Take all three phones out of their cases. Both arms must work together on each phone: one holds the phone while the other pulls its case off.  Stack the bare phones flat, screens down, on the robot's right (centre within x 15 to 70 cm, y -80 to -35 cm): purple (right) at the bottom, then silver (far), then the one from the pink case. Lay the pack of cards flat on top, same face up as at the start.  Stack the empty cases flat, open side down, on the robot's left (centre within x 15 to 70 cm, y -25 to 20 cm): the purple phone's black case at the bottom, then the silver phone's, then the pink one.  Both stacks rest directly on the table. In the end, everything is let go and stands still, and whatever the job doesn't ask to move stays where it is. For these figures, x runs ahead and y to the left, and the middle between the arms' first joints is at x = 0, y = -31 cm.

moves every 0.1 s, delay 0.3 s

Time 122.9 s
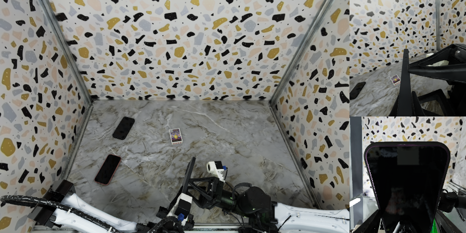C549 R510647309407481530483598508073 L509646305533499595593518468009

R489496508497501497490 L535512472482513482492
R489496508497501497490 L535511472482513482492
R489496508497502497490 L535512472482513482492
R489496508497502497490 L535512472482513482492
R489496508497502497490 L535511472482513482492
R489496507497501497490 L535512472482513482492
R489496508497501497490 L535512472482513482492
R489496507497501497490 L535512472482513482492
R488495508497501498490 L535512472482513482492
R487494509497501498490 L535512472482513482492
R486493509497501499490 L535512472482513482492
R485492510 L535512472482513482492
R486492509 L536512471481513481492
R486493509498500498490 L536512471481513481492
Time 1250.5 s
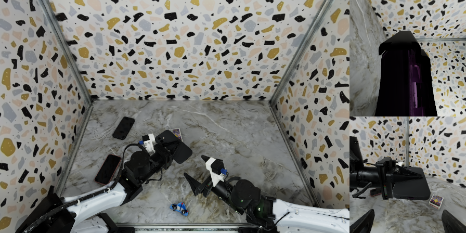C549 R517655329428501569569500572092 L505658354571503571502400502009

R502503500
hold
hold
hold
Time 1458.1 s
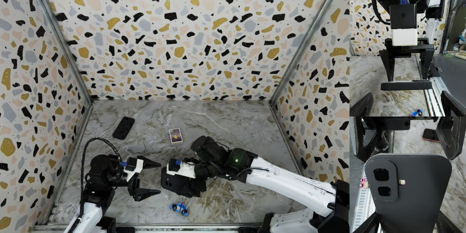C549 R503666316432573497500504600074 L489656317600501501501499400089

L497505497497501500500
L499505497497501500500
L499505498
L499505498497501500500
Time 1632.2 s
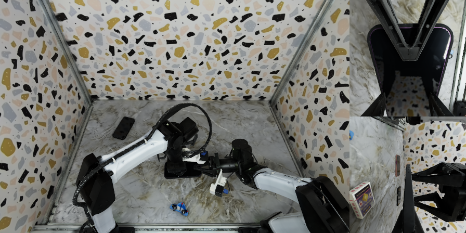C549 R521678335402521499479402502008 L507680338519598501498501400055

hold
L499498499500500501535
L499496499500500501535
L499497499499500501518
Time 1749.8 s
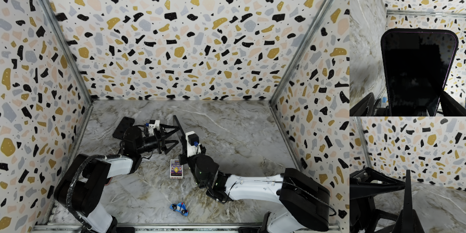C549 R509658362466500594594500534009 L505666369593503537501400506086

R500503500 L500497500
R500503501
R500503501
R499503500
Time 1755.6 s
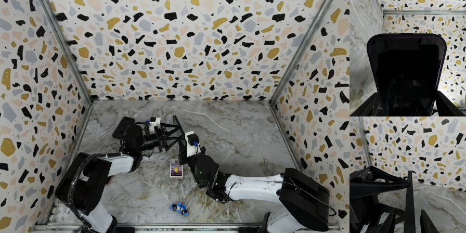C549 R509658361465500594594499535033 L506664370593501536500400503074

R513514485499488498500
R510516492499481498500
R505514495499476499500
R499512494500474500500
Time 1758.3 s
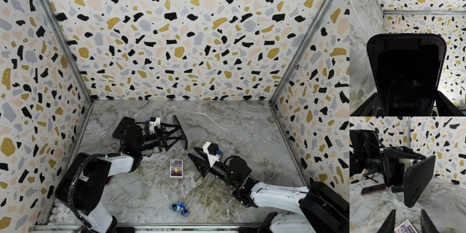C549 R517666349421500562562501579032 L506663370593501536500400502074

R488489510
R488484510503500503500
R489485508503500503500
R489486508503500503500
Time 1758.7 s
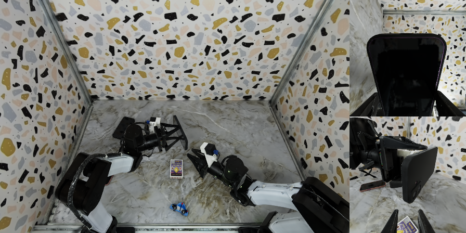C549 R516670351421504562562502579027 L506663370593501536500400502074

R489488508502500502500
R489487508502500502500
R491487506502500502500
R492489504
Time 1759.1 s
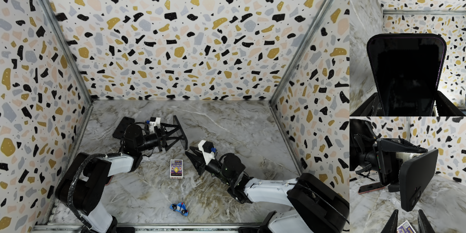C549 R514669353421504562562502579027 L506663370593501536500400502074

R494491503
R494491503
R494491503
R494491503
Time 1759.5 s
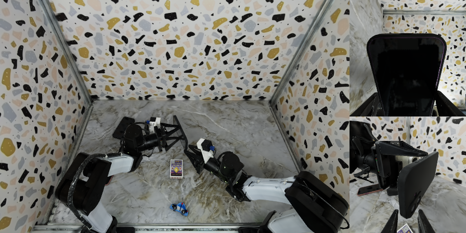C549 R513668354421503562562501579027 L506663370593501536500400502074

R496493503
R497497501
hold
R499502500
R500502501
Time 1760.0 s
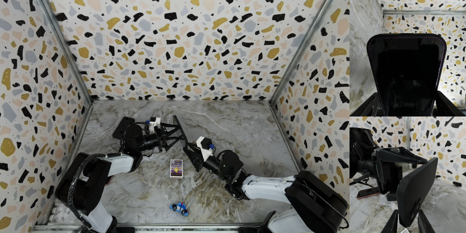C549 R512666355421500562562501579027 L506663370593501536500400502074

R501502501
hold
hold
hold
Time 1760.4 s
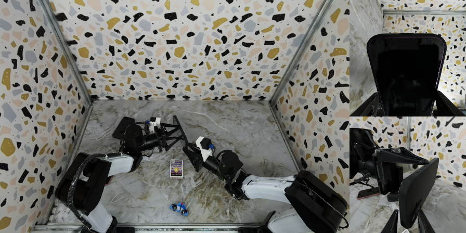C549 R512666355421501562562501579027 L506663370593501536500400502074

hold
hold
hold
R500499500501500501495
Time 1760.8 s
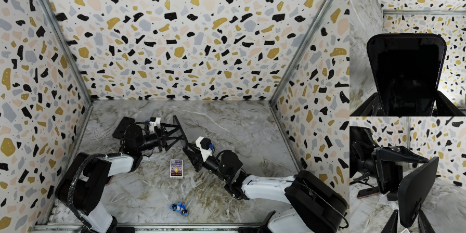C549 R512666355421501562562501579027 L506663370593501536500400502074

R500500500501500500495
R500500500501500500495
R500498500501500501495
R500498500501500501495
R500498500501500501495
R500498499501500501495
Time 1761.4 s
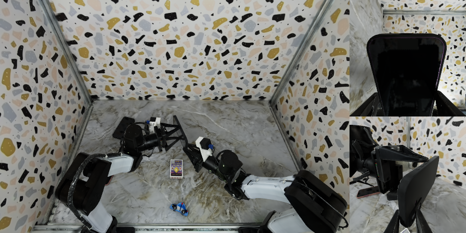C549 R512666355421502562562501579021 L506663370593501536500400502074

R500498499500500501495
R500498499500500501495
R500499499500500501508
R500498499
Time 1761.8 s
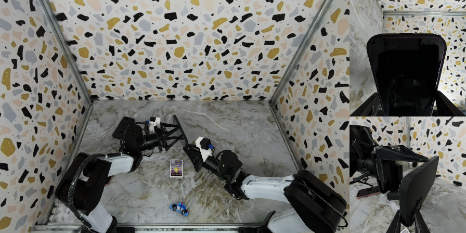C549 R511666355421501562562501579018 L506663371593501537500400502074

R500498499
R500499499
R500499499500500501490
hold
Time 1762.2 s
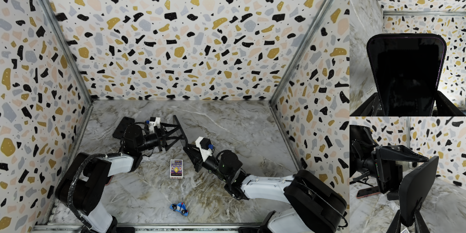C549 R511666355421501562562501579018 L506663371593501537500400502074

R501499500500500501484
R501499500500500500485
R501499499500499500485
hold
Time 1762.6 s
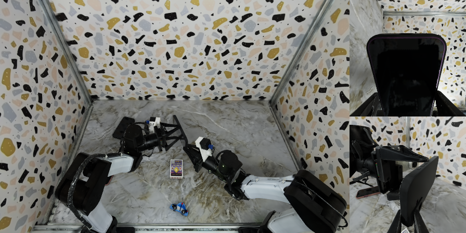C549 R511666355422501562562501578016 L506663371593501537500400503074

hold
hold
hold
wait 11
R499500500500500500504
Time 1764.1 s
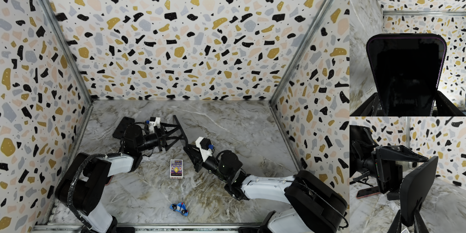C549 R512666355422501562562501578016 L506663370593501537500400503074

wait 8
R500500501500500500506
hold
hold
hold
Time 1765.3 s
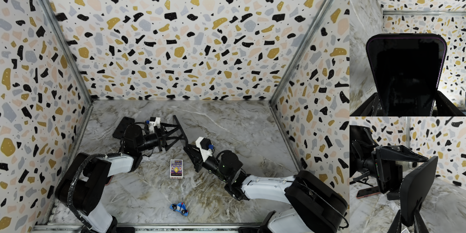C549 R512666355422501562562501578016 L506663370593501537500400503074

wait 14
R499500500500500500508
hold
hold
hold
hold
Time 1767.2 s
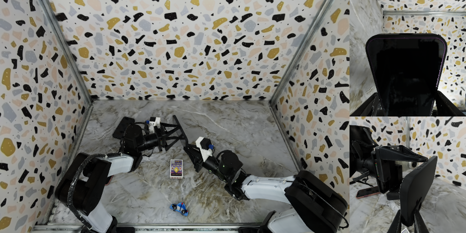C549 R512666355422501562562501578016 L506663371593501537500400502074

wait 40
R500499500500500500505
hold
hold
hold
hold
hold
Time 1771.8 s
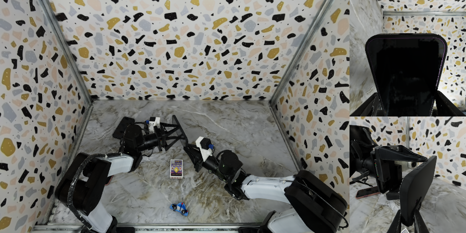C549 R512666355422501562562501578017 L506663371593501537500400502074

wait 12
R500500500500500501490
hold
R501500500500500501491
R501500500500500500494
R501500500500500501494
hold
hold
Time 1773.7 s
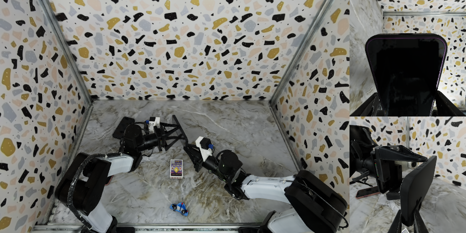C549 R512666355422502562562501578016 L505663371593501537500400502074

hold
hold
hold
hold
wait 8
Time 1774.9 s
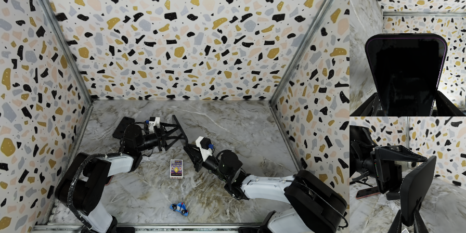C549 R512666355422501562562501578015 L505663371593501537500400502074

hold
hold
hold
hold
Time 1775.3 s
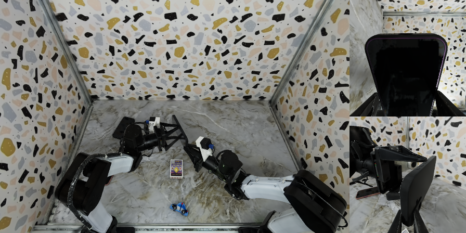C549 R512666355422501562562501578015 L505663371593501537500400502074

hold
hold
hold
hold
R499500499500500499485
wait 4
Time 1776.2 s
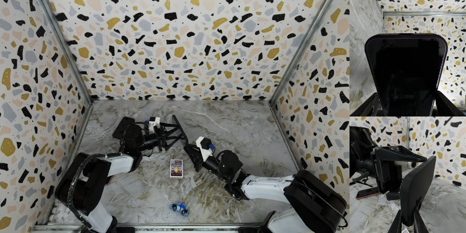C549 R512666355422501562562502578015 L505663371593501537500400502074

hold
hold
hold
hold
L500500500500500500504
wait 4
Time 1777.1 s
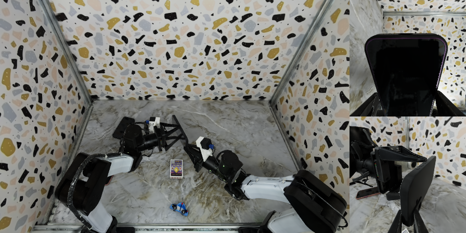C549 R512666355422501562562502578015 L506663371593501537500400502074

hold
hold
hold
hold
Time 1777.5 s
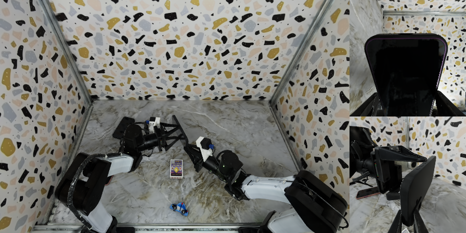C549 R512666355422501563563502578015 L506663371593501537500400503074

L500500501500500500506
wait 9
L500499501500500500508
hold
hold
hold
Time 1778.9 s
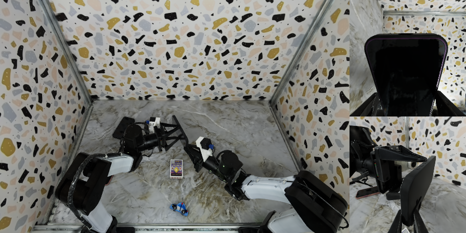C549 R512666355422502563563501578015 L506664371593501537500400503074

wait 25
L500500499500500500490
hold
hold
hold
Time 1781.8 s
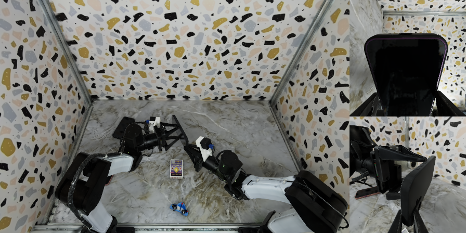C549 R512666355422501563563501578015 L506663371593501537500400503074

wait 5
R500500500500499500516
R500500500500499500516
R500500500500499500513
R503503503
R503503504
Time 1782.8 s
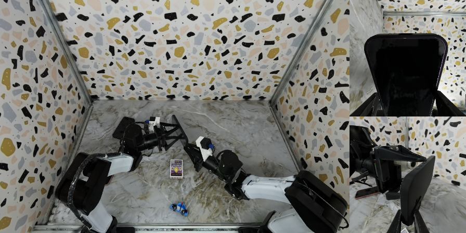C549 R512666355422501562562501578023 L505663371593501537500400503074

R503503504
R503503503
R503502503
R503502503
R502503503
R502503502
R501502502
R501502502
R502502502
R501502502
R501502501
R501502501
R501502501 L498500501
R501502501
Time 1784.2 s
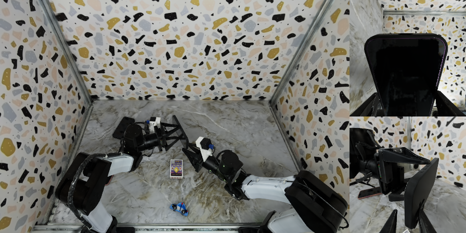C549 R511665355421500561561501579029 L506663371593501536500400503074

R500502500
R500502500
R500502500
R500502501
R500502500
hold
R507502495
R513502490
R518502486
R520502484
R518503487
R513506491
R511508492
R511508492
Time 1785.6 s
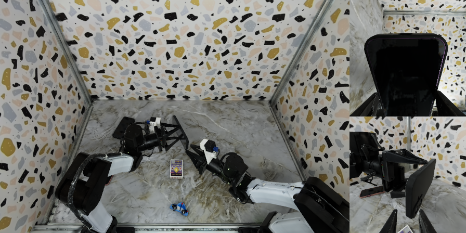C549 R515664351421499562562501579029 L506664371593501536500400503074

R512507491
R512506490
R512506490
R511507491
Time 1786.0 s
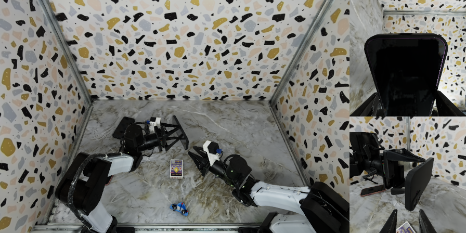C549 R518664350422500562562501578029 L506664371593501536500400503074

R508508494
R506508495
R504509496
R504509496
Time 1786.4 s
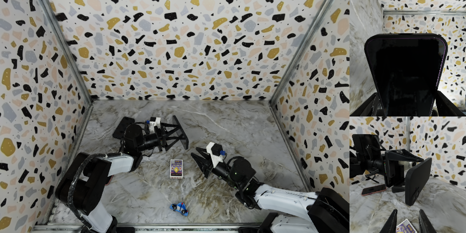C549 R520664348422499562562501578029 L506663371593501536500400503074

R505508496
R505508496
R504506497
R502502498
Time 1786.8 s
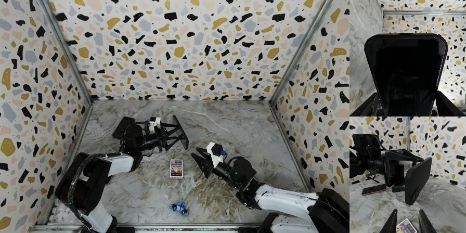C549 R520664348421500562562501579029 L506663370593501536500400503074

hold
hold
hold
hold
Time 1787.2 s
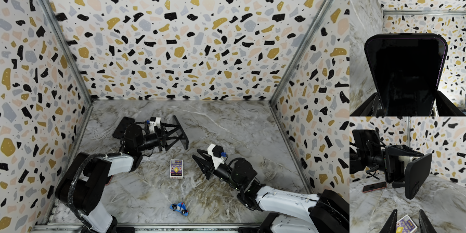C549 R521666347421501562562501579029 L506663370593501536500400503074

hold
R500499491500497500477 L501499486500502500490
R499497481500494500477 L502498472500504500490
R499496473500491500489 L503497461500505500490
R497496470500489500500 L505492457501506500490
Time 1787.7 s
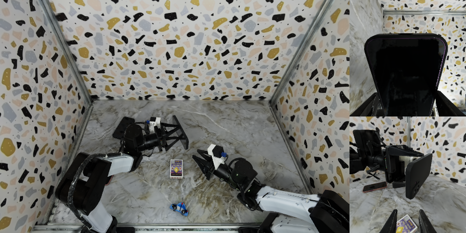C549 R521666347421501561561501579024 L506664370593501536500400503074

R495500468499487499500 L505493457501506500490
R494503467498486498500 L504498459499506500490
R494504467498486498500 L503502460498506501490
R494504467498486497500 L503505461496506502490
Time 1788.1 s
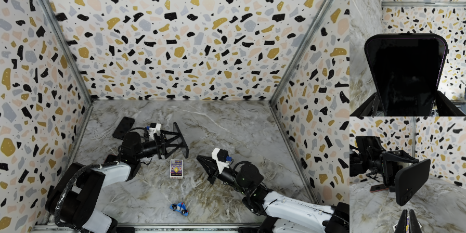C549 R523662340417498556556501583004 L506662358595500532500400501074

R494505467498487497500 L504504460496506502490
R495505467497487497500 L504504460496505502490
R495506467497487497500 L504506461496505502490
R496506468497487497500 L503508463495504503490
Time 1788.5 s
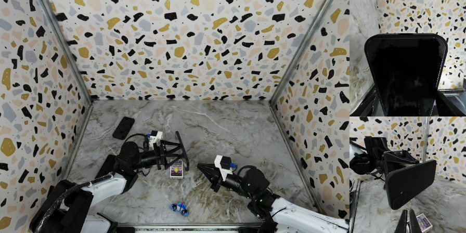C549 R522661330411497545545500589004 L507660344597498525499400499074

R496507468497487496500 L502509465494503503490
R496507468497487496500 L502509465494502503490
R496506467497487496500 L503510466494502504490
R496506468497487496500 L503511467493502504490
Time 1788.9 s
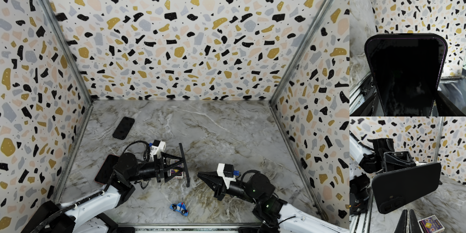C549 R522659321406496534534499594004 L509658329599497515498400497074

R496506468497488496500 L503512469493501505490
R497505469497488496500 L503513469493501505490
R497505479497492497500 L502514484493499506490
R498504482498493497500 L502514487493498506490
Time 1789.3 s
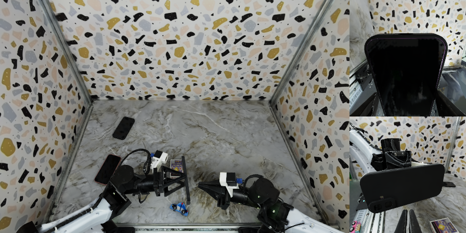C549 R521658311402497521521499598004 L509657314600496507496400495074

R497502482498493497500 L503514489493497506490
R497502481498492497500 L503512484494498505490
R497500486498494498500 L502510491495498504490
R498498488499495499500 L501510497495496505490
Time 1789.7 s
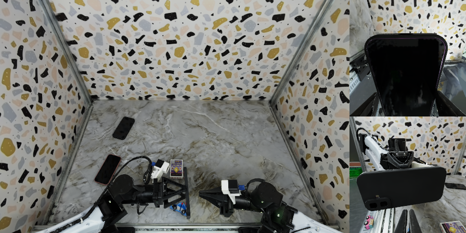C549 R521658303401498512512499599004 L510657305600497502497400497074

R498497489499496499500 L502511498495496505490
R498495488500496500500 L502510496496497504490
R498495490500496500500 L502507496497498503490
R498495492500497500500 L502508498497497504490
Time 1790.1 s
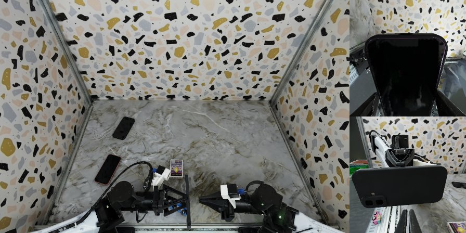C549 R521659299400499507507500600004 L510657299600498500498400498074

R498495493499497500500 L502508498497497504490
R498494492500497500500 L501507497497498503490
R498494492500497500500 L501506498497497503490
R498493494 L501506501497497503490
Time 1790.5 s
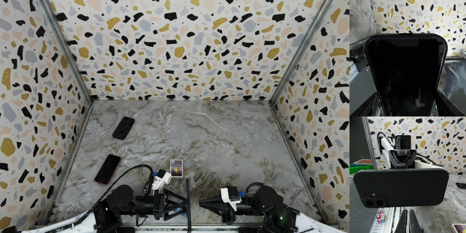C549 R521659297400500503503500600004 L511658295600499499499400499074

R498493496 L501506503497497503490
R499493498 L501506506497497503490
R499492498 L501505505498497503490
R499492498 L501505505498497502490
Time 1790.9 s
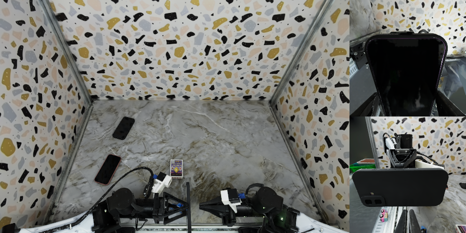C549 R521659295400500501501501600004 L511658293600499498499400499074

R498492498 L501505504498498502490
R498492498 L501503504498498502490
R498492499 L501502502
R499495501
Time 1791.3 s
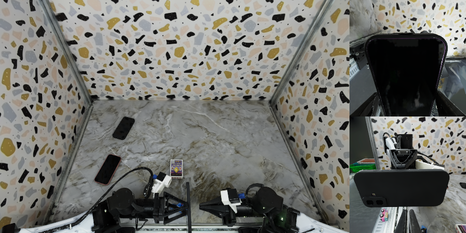C549 R521660295400501501501501600004 L511659293600500499500400499074

hold
L500497501
L500497500
L500497499
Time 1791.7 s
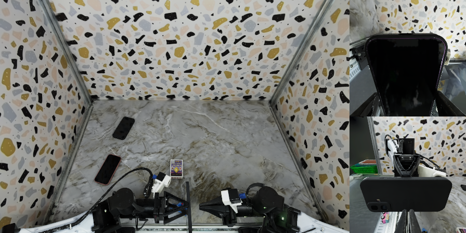C549 R521657294400499500500500600004 L511660294600501500501400501074

L500497499
L500497499
L500497500
L500497499
R497500500 L500497500
R493500500 L500497500
R491500500 L501497500
R490496500 L500497500
R494491501502501504500 L500497500
R494488502502502505500 L500497500
